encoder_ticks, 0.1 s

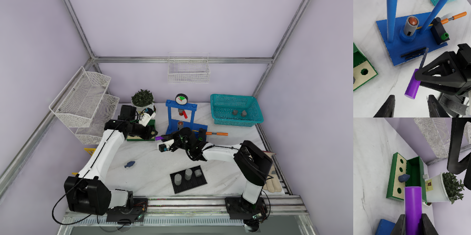R joints 51 105 60 26 -10 -63, 314 126 155, 46 82 -33, 58 1 82, 21. L joints -7 77 71 -52 31 16, 314 178 220, 38 -56 -74, -59 -76 28, 40. Camera -117 57 869, 63 -1 -77, -1 -100 0
2626,3246,2728,2347,1938,1327,21,1973,2928,2858,1454,2397,2231,40

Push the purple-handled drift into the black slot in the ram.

2604,3220,2751,2326,1846,1227,0,2043,2985,2855,1350,2517,2365,41
